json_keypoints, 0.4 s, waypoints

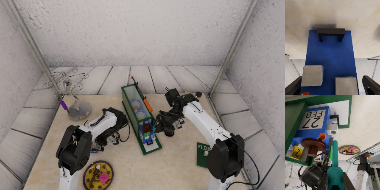R 334 -91 188, -6 58 -82, -99 -16 -5, 23. L 330 244 87, -2 70 -71, -100 -3 1, 94. Camera -75 5 863, 69 -4 -72, -4 -100 2
{"right": {"points": [340.6, -160.5, 286.1, 355.1, -87.9, 189.3, 312.9, -94.7, 187.3]}, "left": {"points": [333.0, 159.2, 171.9, 273.6, 242.3, 87.1, 387.1, 245.2, 86.5]}}

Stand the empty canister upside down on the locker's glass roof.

{"right": {"points": [347.1, -158.7, 276.5, 348.9, -88.5, 178.6, 329.2, -91.8, 177.9]}, "left": {"points": [334.2, 171.9, 158.6, 275.6, 254.5, 72.6, 389.6, 257.7, 73.7]}}
